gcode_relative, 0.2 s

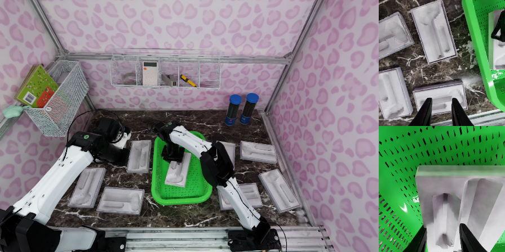R 346 13 53, -7 -1 -100, -22 -97 2, 39. L 284 214 206, 31 -10 -95, -30 -95 0, 26. Camera -109 -32 876, 64 -4 -77, -5 -100 1

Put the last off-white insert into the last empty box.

T1 G91 G1 X-2.2 Y-5.1 Z22.8 A1.4 B-0.1 C0.2 S0.0
T2 G91 G1 X0.0 Y0.0 Z0.0 A0.0 B0.0 C0.0 S26.7
